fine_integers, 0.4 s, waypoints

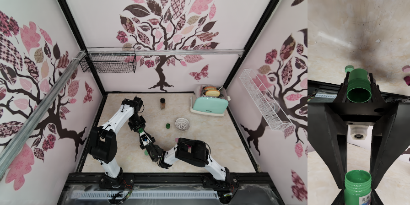R 265 163 108, 86 50 3, 49 -85 16, 33. L 271 171 137, -11 -20 -97, 49 -86 13, 29. Camera -124 72 885, 65 1 -76, 0 -100 -2
26467,16253,10826,-19061,-6866,-20485,3261,27119,17057,13734,28683,7367,-2359,2922

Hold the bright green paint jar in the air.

26468,16255,10826,-19060,-6864,-20484,1842,27121,17058,13734,28683,7367,-2358,2309
